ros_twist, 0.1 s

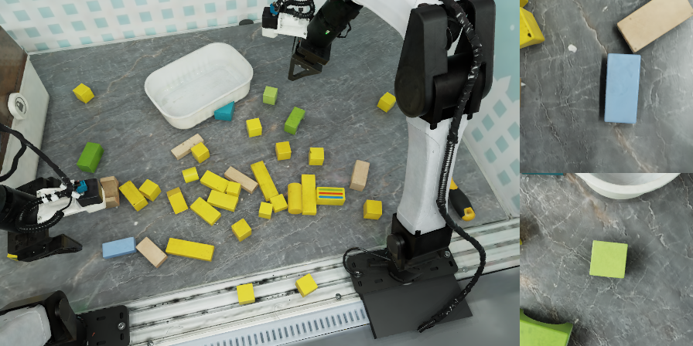R 438 -202 133, 17 39 -91, 92 -38 1, 65. L 154 259 129, 6 -31 -95, -100 -8 -4, 65. Camera -117 -3 701, 47 -10 -88, -21 -98 0

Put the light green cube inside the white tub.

right_twist: {linear: {x: 0.000, y: 0.000, z: 0.000}, angular: {x: 0.00, y: 0.00, z: 0.00}}
right_gripper: {position: 0.064}
left_twist: {linear: {x: 0.000, y: 0.000, z: 0.000}, angular: {x: 0.00, y: 0.00, z: 0.00}}
left_gripper: {position: 0.064}
